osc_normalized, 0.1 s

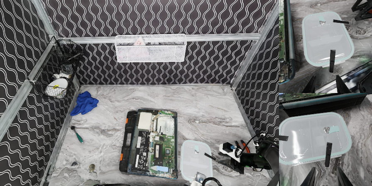R 198 -295 103, 31 67 -68, 91 -41 2, 36. L 80 -135 110, 69 -32 -65, -43 -90 -1, 36. Camera -67 60 902, 65 3 -76, -1 -100 -4

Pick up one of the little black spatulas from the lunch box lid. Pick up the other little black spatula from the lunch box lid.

[0.002, 0.000, 0.001, -0.005, -0.001, 0.003, 0.23, 0.000, -0.003, 0.002, 0.000, 0.000, 0.000, 0.23]
